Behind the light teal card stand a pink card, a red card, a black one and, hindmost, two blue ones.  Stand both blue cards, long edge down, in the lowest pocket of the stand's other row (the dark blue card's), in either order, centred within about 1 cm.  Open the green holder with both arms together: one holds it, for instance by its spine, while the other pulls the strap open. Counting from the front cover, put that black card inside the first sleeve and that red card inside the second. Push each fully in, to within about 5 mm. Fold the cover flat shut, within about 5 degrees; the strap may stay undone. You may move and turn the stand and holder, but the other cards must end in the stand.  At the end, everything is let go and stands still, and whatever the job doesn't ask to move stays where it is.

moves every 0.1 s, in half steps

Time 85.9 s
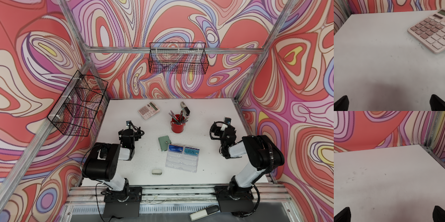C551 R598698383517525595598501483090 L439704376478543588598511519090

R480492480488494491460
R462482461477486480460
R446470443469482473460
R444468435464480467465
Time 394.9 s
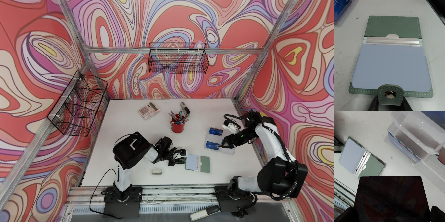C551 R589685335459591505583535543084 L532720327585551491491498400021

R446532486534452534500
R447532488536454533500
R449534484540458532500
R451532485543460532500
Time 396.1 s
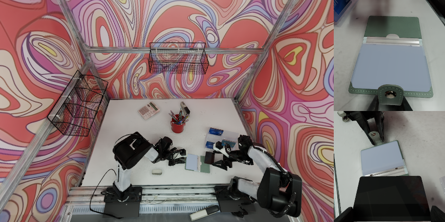C551 R572702323427566515535519592084 L532720327585551491491498400021

R469522486536476527500
R474520490532480525500
R478518494528484524500
R479524489523486523500
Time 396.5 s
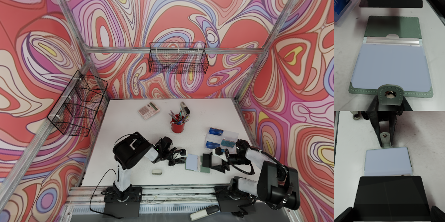C551 R569707320419557514521505598084 L532720327585551491491498400021

R483516491516492518500
R486512495512496516500
R489512496505500514500
R489518493501500514500
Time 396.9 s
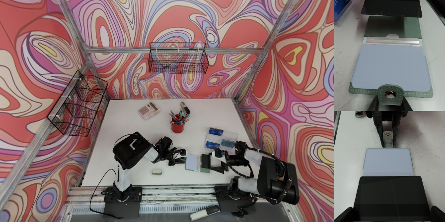C551 R568709321418555515517499599084 L532720327585551491491498400021

R490520490498502514500
R490520490497502512500
R490516490499502511500
R491510492499502511500
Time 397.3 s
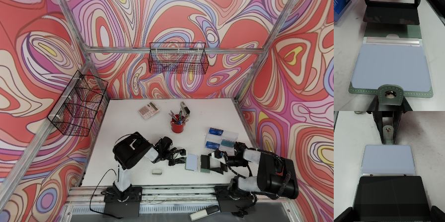C551 R568712321417554515517498599084 L532720327585551491491498400021

R490506490497502512500
R490504487495502514500
R489502486495502514500
R489500486495502514500
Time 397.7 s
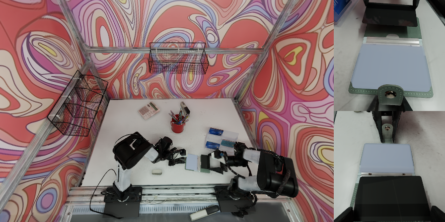C551 R568713321418555515516497599084 L532720327585551491491498400021

R489500486494504512500
R491500489496504511500
R495498494496502508500
hold
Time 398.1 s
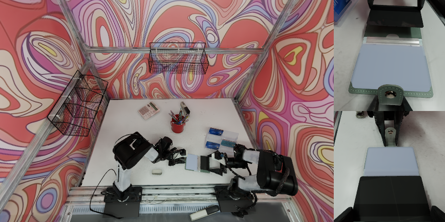C551 R567713319415550515518500598084 L532720327585551491491498400021

hold
hold
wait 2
R498506501502496499500
R495514504502492499500
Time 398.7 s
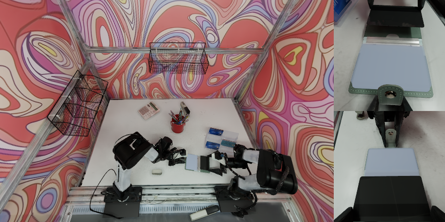C551 R566713319414550515518501598084 L532720327585551491491498400021

R494520505502488499500
R492522509503486498500
R494514512508488497500
R496512511509492495500
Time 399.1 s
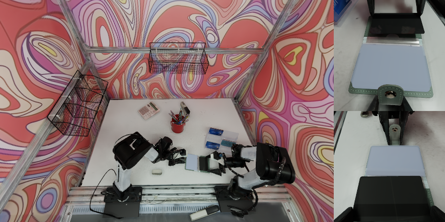C551 R565716319413549510513503599084 L532720327585551491491498400021

R496510511508494497500
R493510508505494496500
R492510506
R492508506
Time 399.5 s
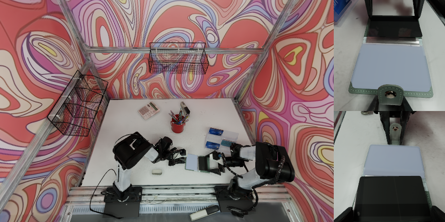C551 R565716320414550509510499599084 L532720327585551491491498400021

R494508505
R492508503
R491508502
R492508499
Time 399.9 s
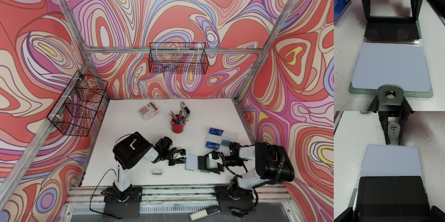C551 R564717321414550509510498600084 L532720327585551491491498400021

R495506496
R498506497
R496504495
R496504495
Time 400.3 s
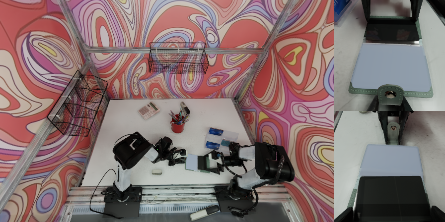C551 R564717321414550509510499599084 L532720327585551491491498400021

R496504495
hold
hold
hold
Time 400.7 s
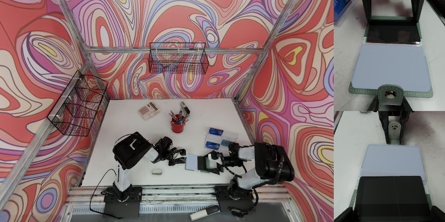C551 R563718321414550509510499599084 L532720327585551491491498400021

hold
R500500500
R497500500
R496500501
R496500501
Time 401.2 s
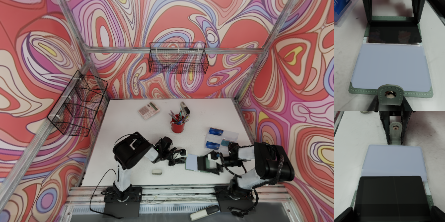C551 R563718320414550508510500600084 L532720327585551491491498400021

R498500504
R496498505
R496498505
R496498505
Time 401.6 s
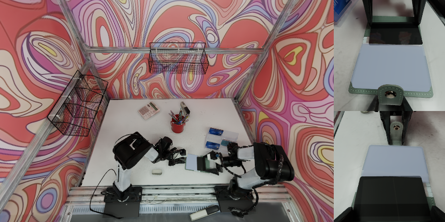C551 R562718320414551508510501600084 L532720327585551491491498400021

R498496507
R496496508
R495496506
R495496506
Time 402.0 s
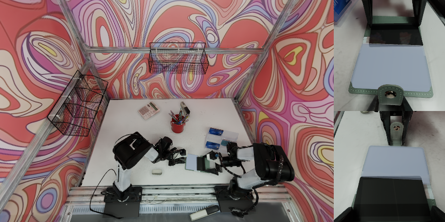C551 R561718320414551507510502600084 L532720327585551491491498400021

R498496507
R497494510
R499494508
R498494507
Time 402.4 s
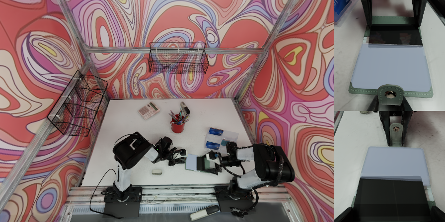C551 R561718321414551508510502600084 L532720327585551491491498400021

R499496506
R499496506
R501496507
R502496506
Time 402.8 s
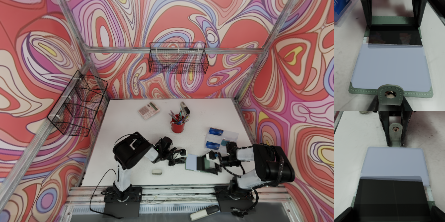C551 R561718321414551508510501599084 L532720327585551491491498400021

R501496504
R501496504
R501496504
hold
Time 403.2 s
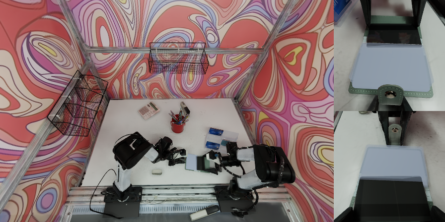C551 R561718321414551509510500599084 L532720327585551491491498400021

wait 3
R503498500
R506498501
R507498499
R509498498
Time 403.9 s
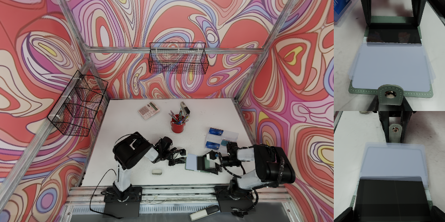C551 R561718321414551509510499600084 L532720327585551491491498400021

R509500498
R509500498
R508500497
R509502495
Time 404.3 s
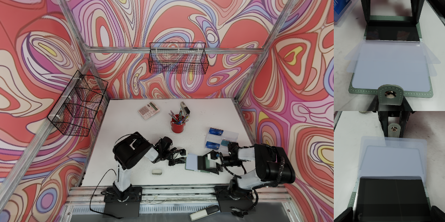C551 R563717321414551510510498599084 L532720327585551491491498400021

R509502495
R509504493
R508502494
R505502494
